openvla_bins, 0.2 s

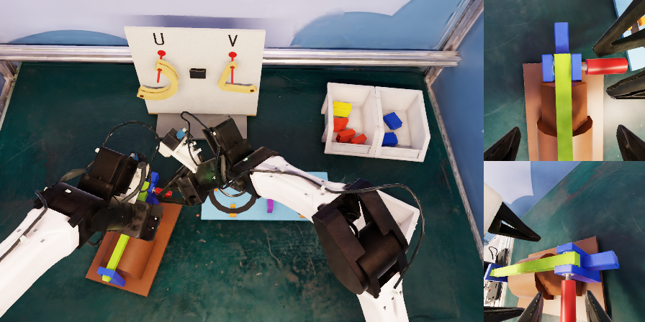R -157 65 831, -88 34 33, 17 -42 89, 40. L -217 108 800, 7 16 99, 96 26 -11, 97. Camera 859, 3 -48 -88

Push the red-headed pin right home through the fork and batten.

136 125 124 128 128 128 106 128 128 128 128 128 128 254
